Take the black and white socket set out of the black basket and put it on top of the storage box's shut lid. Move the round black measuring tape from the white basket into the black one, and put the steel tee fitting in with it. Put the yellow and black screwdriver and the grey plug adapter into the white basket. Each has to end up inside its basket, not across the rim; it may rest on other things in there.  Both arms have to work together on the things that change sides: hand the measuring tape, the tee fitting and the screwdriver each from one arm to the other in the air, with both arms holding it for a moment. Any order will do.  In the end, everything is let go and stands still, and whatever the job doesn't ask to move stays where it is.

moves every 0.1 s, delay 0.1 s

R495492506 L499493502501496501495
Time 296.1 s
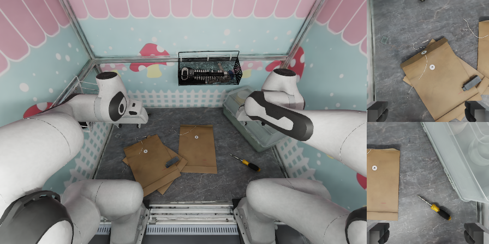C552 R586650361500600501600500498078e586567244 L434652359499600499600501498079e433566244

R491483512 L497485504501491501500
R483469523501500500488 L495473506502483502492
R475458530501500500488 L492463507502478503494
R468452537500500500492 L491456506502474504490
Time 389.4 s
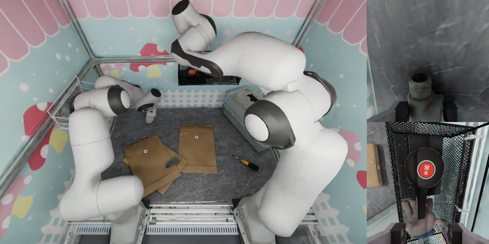C552 R523605435535585539500458591043e563569309 L428721444459589519515527405034e423600347

R509508458494496520500 L503453489498498498490
R510505458494497519500 L503460488497498499490
R511504452494496520500 L507462480494496497490
R510505448494495521500 L513467473491493494490
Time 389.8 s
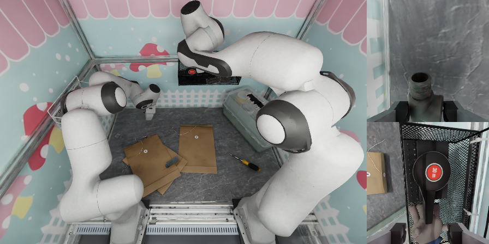C552 R525607430523590538503461592043e569566304 L429710442461590520518528406034e423593343

R507506451494495520500 L515472473490493493490
R508508449494495521500 L518473470489491491490
R508508447494495523500 L521474467488490490490
R507508452494496520500 L518478470489491491490
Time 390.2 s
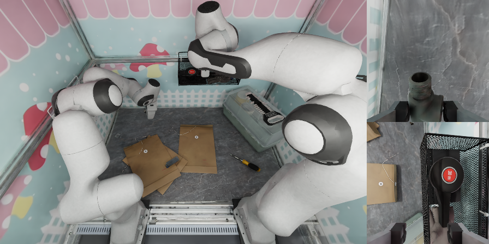C552 R527608420506593535505465593043e578562295 L434703434466594510529520406034e423587337

R507509452494496521500 L520478469489491490490
R506509453494496522500 L522477467489490489490
R505509459495496520500 L520479471490491490490
R503510462494496521500 L521477469489491489490
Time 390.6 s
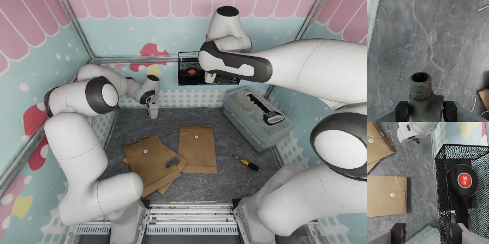C552 R528610410489594531507470595043e586560287 L441697425475597498541508409034e423581332

R500512464494496522500 L523475468489490488490
R498511468495496520500 L520477472490491489490
R494513471495496521508 L522475471490491488490
R490514472494495523508 L525473470489490487490
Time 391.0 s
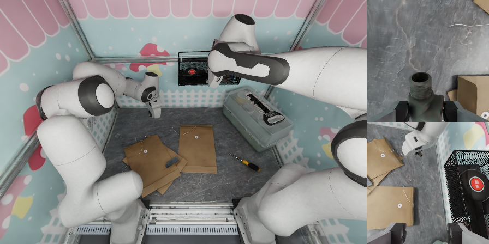C552 R530613405472592527509474596044e593560282 L447692416486598487552496415034e423577327

R489512476494496520506 L522476475490492488490
R489513478494495521506 L524473476490491487490
R486514479494495523506 L528471476489490486490
R488511481495496520505 L524474481491492488490
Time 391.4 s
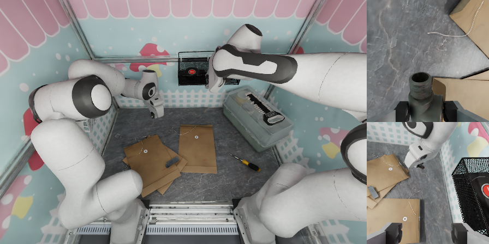C552 R527618401456587522508480598053e596560281 L453686408498597476561482423034e424574323

R488513481495496521507 L526471483491491487490
R486514480494496523507 L530468483490489485490
R487510481495496520500 L526473487492491487490
R487511481494496521506 L528470488492491487490
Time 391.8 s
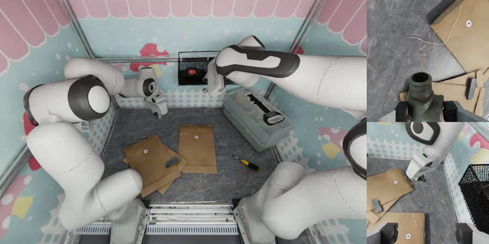C552 R525623400440579516507485599060e598561283 L461680402512594468567469433034e425571319

R485512481494496523506 L533467489491489485490
R487508483495496520500 L528471492492491487490
R487511483494496520506 L531467494492489487490
R486512482493496523506 L535463496490487485490e508496493
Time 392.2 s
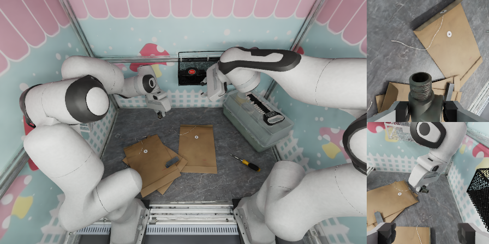C552 R522627398428568512506489599065e600561286 L468674398525589462569457443034e426570317

R487508483494496520505 L530467498492490487490
R487511484494495520506e501501508 L532464499492489487490
R485512485493495522506e494500510 L536461500491488486490
R486510488494496518500 L532466501493490487490
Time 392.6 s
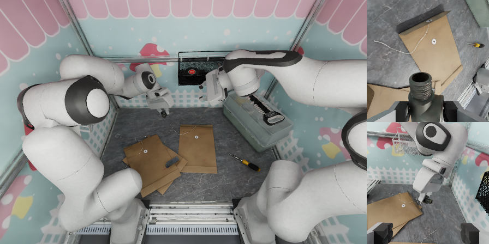C552 R520630395416554506504494600072e601561288 L475668395539582459571445456034e427569315

R487512491495497515500 L535463501492490486490
R486511493495497513500 L539459500491488485490
R487507494496498511500 L534464501493491487490
R489505495497499508500 L535461501492490486490
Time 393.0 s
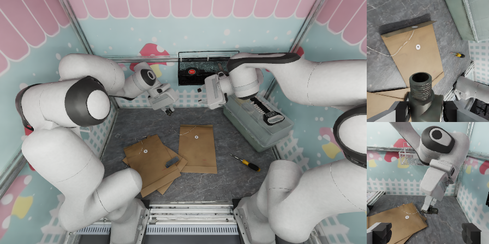C552 R518633393409542502501497600073e599561290 L483661394552574457569434470034e428568313

R491503496497499505500 L536459500492489485490
R491500496497499505500 L531462501493490486490
R492500496497499504500 L529464500494491487490
R492500497498500504500 L525466500495492488490
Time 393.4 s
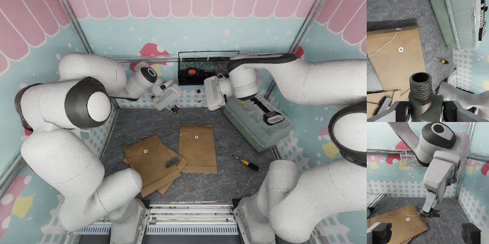C552 R517634393408540501500498600073e598561291 L491654393563565458565426484034e429567311

R494501498498500503500 L524468499495492488490
R495501498 L521471499496493489490
R498501499 L517474499497494490490
L515475500498496491490
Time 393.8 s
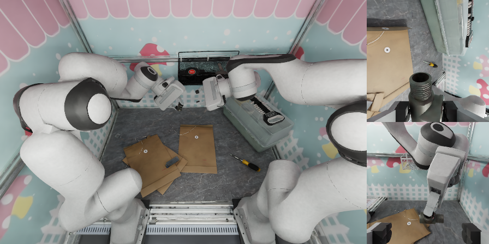C552 R516634392407538500500500600073e597561292 L497650392571558460561421493034e430566310

L513476500498496492490
L513476501499496492490
L514476501499496492490
L514476501499497492490
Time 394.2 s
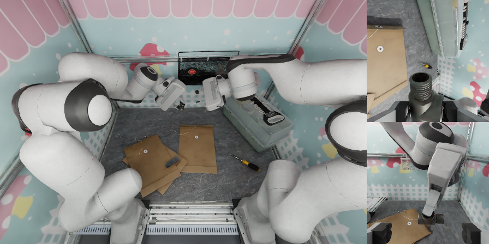C552 R516634392407537500500500600073e597561292 L499647391574555461559419498034e431565308

L512477501499497492490
L510479501500498493490
L508481502501499494490
L507481502501499494490
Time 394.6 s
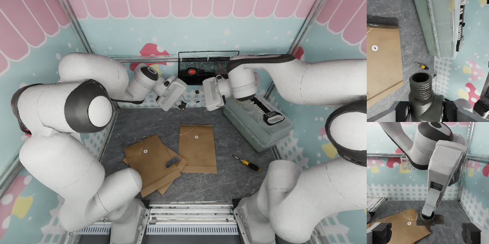C552 R516634392407537500500500600073e597561292 L501646391576552462557418501034e432565308

L507481503501499494490
L507482503501500494490
L505484502502500496490
L503488503502501497490
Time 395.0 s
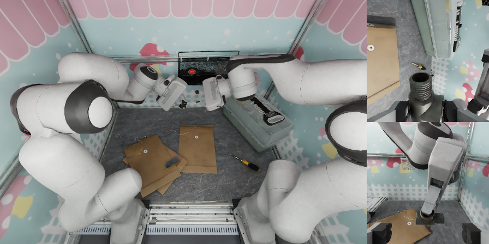C552 R516634392407537500500500600073e597561292 L502644391578550462555416502034e432565307

L502493503502501498490
L500497502
hold
L500502501
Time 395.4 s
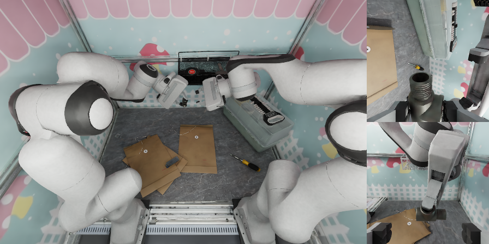C552 R516634392407537500500500600073e597561292 L503641391578550463554416501034e433564306

L500502501
L500502501
L500502501
L500502501
L500502501
L500502501
L500502501
L500502501
hold
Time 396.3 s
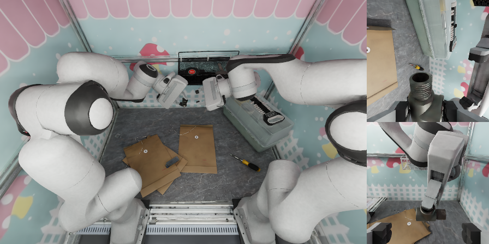C552 R516634393407537500500500600073e597561292 L503641391579549463553415500034e433564306

hold
hold
hold
hold
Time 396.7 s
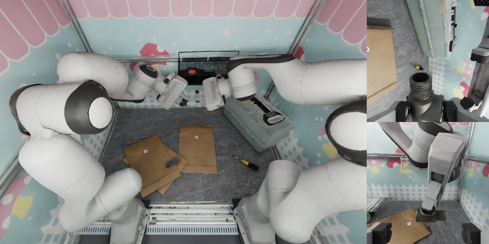C552 R516634393407537500500500600073e597561292 L503642391579549463553415501034e432565306

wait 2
R493506501
R486513503
R477519504
R472525505
R475525506500500497500
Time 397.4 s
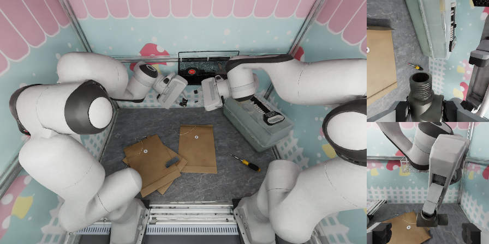C552 R513635392406534500500500600073e595561293 L503641391579549463553415500034e432565306

R477522507501500496500
R479517508501500496500
R481513508
R485510507
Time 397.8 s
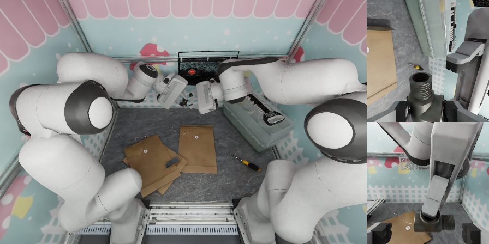C552 R507639392407535500500500600073e588561295 L503641391579549463553415500034e432565306

R487510506
R488510505
R487511505
R486511505
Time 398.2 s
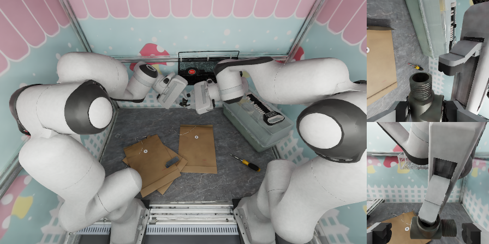C552 R504640393407536500500500600073e584561296 L503641391579549463553415500034e432565306

R485512505
R487511505
R490510504
R493509504
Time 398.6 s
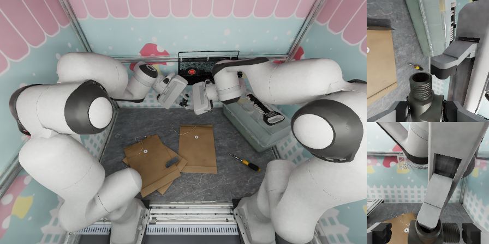C552 R502641393407536500500500600073e582561296 L503641391579549463553415500034e432565306

R494507504
R494507504
R494507504
R495507504
R496506503
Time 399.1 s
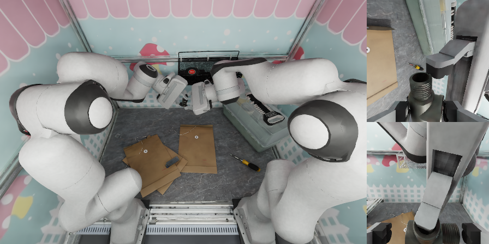C552 R501642393407536500500500600073e580562297 L502641391579549463553415500034e432565306

R498503502
hold
R501498500
R502497500
